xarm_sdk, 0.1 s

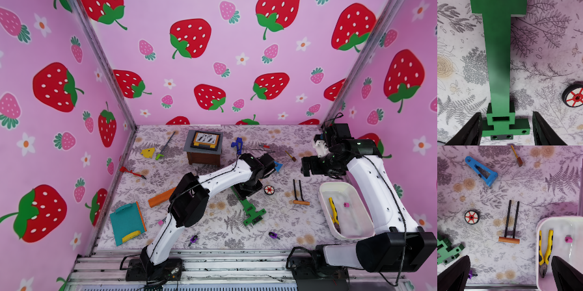R 290 -306 229, 34 0 -94, 0 -100 0, 93. L 271 -54 77, 7 0 -100, 51 -86 4, 55. Camera -122 61 885, 64 0 -77, -1 -100 -1
right.set_servo_cartesian([290.0, -305.9, 229.3, 179.8, -20.0, -0.1])
right.set_gripper_position(850)
left.set_servo_cartesian([270.9, -54.3, 76.5, 177.8, -3.5, 30.7])
left.set_gripper_position(503)

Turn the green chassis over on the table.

right.set_servo_cartesian([289.7, -305.8, 229.1, 179.8, -20.0, -0.1])
left.set_servo_cartesian([268.4, -50.2, 73.6, 178.9, -3.3, 30.6])
left.set_gripper_position(494)
